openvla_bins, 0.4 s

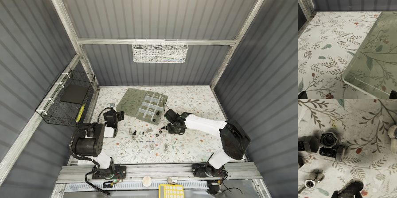R 172 231 871, -4 47 88, 100 -3 6, 18. L -268 101 947, -20 -42 88, 98 -8 19, 94. Camera 877, 0 -64 -77

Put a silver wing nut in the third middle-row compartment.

114 97 137 136 132 139 0 128 128 128 128 128 128 255
